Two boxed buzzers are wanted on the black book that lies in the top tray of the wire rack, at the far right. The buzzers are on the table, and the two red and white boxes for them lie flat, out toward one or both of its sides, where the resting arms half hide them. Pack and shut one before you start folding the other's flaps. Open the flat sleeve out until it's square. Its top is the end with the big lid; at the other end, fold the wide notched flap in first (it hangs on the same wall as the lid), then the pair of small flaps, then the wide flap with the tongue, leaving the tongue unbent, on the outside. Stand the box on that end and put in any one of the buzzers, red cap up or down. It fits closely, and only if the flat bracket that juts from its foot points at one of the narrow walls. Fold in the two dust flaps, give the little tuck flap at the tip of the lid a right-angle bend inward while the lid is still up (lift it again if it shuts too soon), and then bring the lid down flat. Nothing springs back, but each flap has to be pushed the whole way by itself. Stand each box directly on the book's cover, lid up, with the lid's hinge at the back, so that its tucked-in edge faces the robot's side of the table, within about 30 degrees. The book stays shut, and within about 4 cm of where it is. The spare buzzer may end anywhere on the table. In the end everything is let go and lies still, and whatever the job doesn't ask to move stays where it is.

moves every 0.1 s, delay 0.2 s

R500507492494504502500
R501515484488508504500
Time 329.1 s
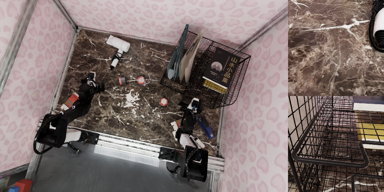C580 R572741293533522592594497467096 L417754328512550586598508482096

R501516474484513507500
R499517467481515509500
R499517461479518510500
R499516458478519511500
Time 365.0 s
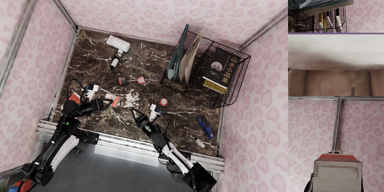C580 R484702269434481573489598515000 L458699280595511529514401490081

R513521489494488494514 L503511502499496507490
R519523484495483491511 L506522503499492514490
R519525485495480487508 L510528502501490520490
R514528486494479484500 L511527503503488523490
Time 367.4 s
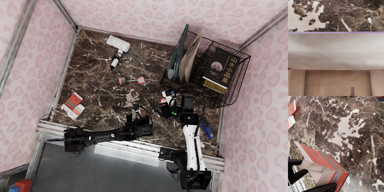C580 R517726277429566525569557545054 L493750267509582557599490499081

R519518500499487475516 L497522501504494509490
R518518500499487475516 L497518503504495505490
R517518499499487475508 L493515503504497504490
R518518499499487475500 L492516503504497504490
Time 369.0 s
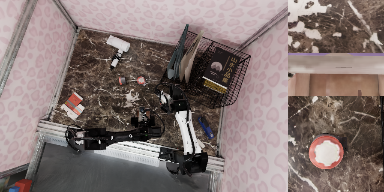C580 R536741286495597522556484581085 L494762264496579561600502504096

R500508492494499498500 L503469480500506493500
R499508492494500498500 L504466481500506491500
R499507492494500499500 L501459485501508488500
R500505492495500499500 L498453488502511486500
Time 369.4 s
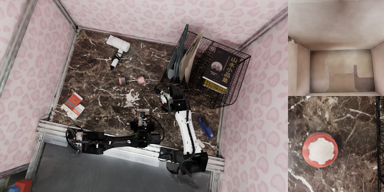C580 R536742286497598521555484582085 L494757257503579561600499496096

R501502494497501500500 L490455502504515483500
R500500497 L487460513505519480500
L481468520506523481500
L484471523506526482500
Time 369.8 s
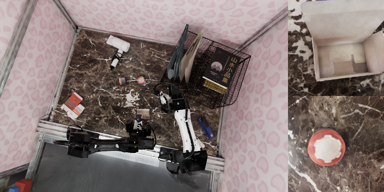C580 R536743284498598517555487583085 L488749255517577562598491485096

L500474516505521485500
L504475511504523485500
L503477508505526486500
L492481508505529487500
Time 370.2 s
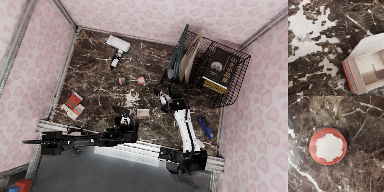C580 R536743284498599517555487582085 L477745263536571560592483465096

L494476509506530485500
L502473504507532484489
L505474501507534483489
L506474498508534483494
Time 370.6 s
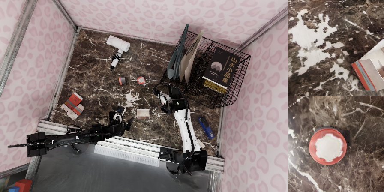C580 R536743284498599517555487582085 L468744268552567553582479446089

L507472497509535482500
L507471497511534482500
L506471499512532483500
L510472496511526485500
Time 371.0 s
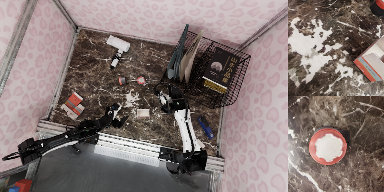C580 R536743284498599517555487582085 L463744270566562543568475432086

L511471495512526485500
L510471496512525484500
L507472498512522484500
L507472498513522484500
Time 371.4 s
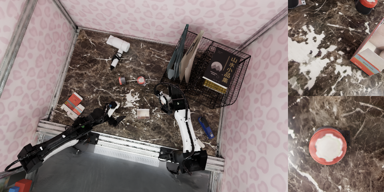C580 R536743284498599517555487582085 L461743273576557532554473420086

L509472496514524484500
L508474497513522485500
L508475496514525484500
L508475494515527483500
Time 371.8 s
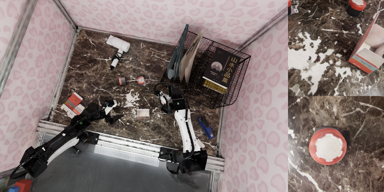C580 R536743284498599517555487582085 L460742274583551524542473413086

L507475495516529482500
L507473493517530481500
L508470493516525483500
L509466494516519484500
